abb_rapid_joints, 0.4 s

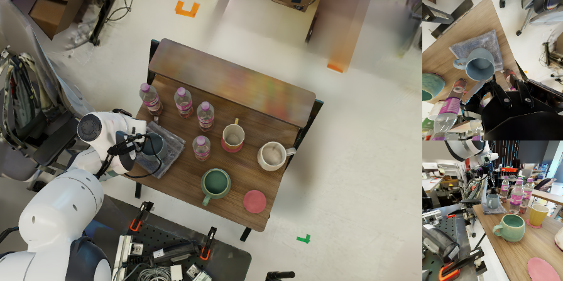R joints 39 29 -14 -121 -16 164 74, 584 267 149, 31 -4 -95, 48 87 12, 44. Camera 391 -90 1264, 22 10 -97, 40 -91 0
MoveAbsJ [38.8,29.0,-13.5,-121.1,-16.3,164.4,73.6], vmax, fine, tool0;
g_MoveTo 44.3;

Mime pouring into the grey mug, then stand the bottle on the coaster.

MoveAbsJ [52.1,29.7,-26.1,-118.1,-30.8,163.8,81.5], vmax, fine, tool0;
g_MoveTo 43.6;
